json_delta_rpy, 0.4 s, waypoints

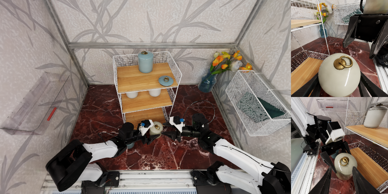R 204 -43 216, 22 94 -25, 97 -23 0, 48. L 223 6 164, 38 -90 -21, -92 -39 1, 74. Camera -118 66 880, 63 -1 -77, -1 -100 1

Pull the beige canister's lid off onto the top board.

{"right": {"position": {"x": 16.1, "y": 26.6, "z": 2.9}, "rotation": {"roll": 0.6, "pitch": -4.5, "yaw": -1.5}}, "left": {"position": {"x": -0.1, "y": 0.1, "z": -0.2}, "grip": 0.65}}
